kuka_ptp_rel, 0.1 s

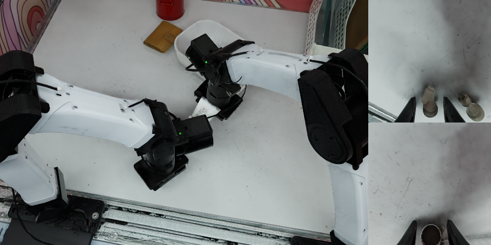R joints 45 124 89 -47 5 -105, 318 -5 16, 16 3 -99, 50 86 11, 38. L joints -62 93 46 -44 -1 -109, 116 91 14, 0 1 -100, 74 -67 -1, 37. Camera -121 3 717, 48 8 -87, 17 -98 1

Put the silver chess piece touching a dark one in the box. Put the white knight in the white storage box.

R: PTP_REL {A1 0.06, A2 -0.44, A3 0.08, A4 -0.37, A5 0.15, A6 0.07}
R: GRIP(0.0)
L: PTP_REL {A1 0.03, A2 -0.61, A3 0.25, A4 -0.73, A5 -0.01, A6 0.02}
L: GRIP(0.0)
